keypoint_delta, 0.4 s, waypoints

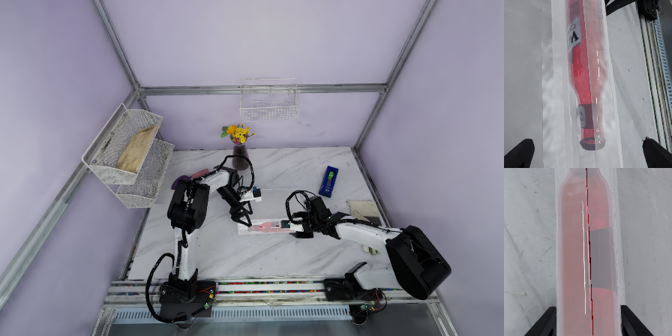R 163 848 383, -52 80 28, -2 -34 94, 54. L -20 820 412, 60 66 -45, -4 -53 -85, 93. Camera 888, -1 76 65, 100 1 0

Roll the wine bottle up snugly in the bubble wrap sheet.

R503492525501481421499540405 L499458465491570542474508579
